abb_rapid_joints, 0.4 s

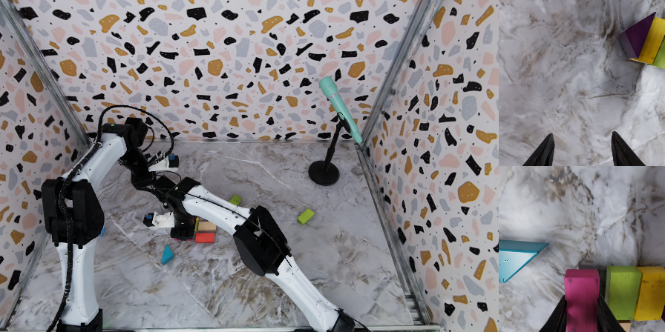R joints 53 145 129 -68 -5 -36, 307 115 35, 1 15 -99, 100 -3 1, 28. L joints -7 129 118 -74 9 67, 453 224 108, 6 -18 -98, -96 -26 -1, 53. Camera -129 -63 897, 64 -3 -77, -2 -100 3
T_ROB_R: MoveAbsJ [52.7,144.6,129.4,-67.5,-5.1,-35.9], vmax, fine, tool0;
T_ROB_R: g_MoveTo 28.0;
T_ROB_L: MoveAbsJ [-7.0,129.2,118.4,-74.1,9.5,67.4], vmax, fine, tool0;
T_ROB_L: g_MoveTo 52.6;

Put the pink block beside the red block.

T_ROB_R: MoveAbsJ [52.1,143.3,124.6,-63.3,-6.0,-37.2], vmax, fine, tool0;
T_ROB_R: g_MoveTo 21.3;
T_ROB_L: MoveAbsJ [-6.3,131.4,117.5,-73.1,9.7,67.5], vmax, fine, tool0;
T_ROB_L: g_MoveTo 53.9;
